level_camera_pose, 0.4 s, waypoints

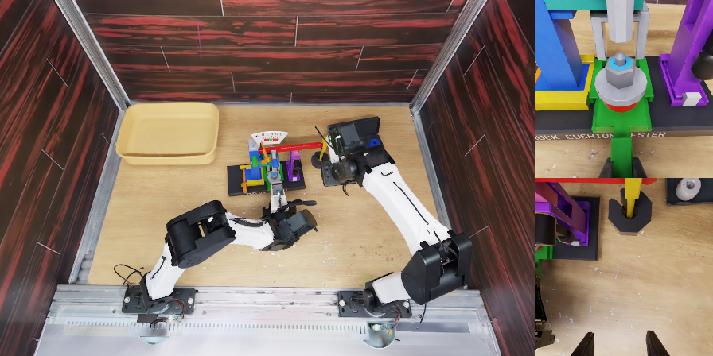R 178 796 455, -9 91 40, 99 4 15, 36. L 21 937 451, -9 41 91, 99 -1 10, 14. Camera 981, -1 87 49, 100 1 0
R545699364491591540599504515036 L505734363491541591599499510014

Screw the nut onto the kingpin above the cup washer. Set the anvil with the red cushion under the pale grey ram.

L505734366490540591599500511000
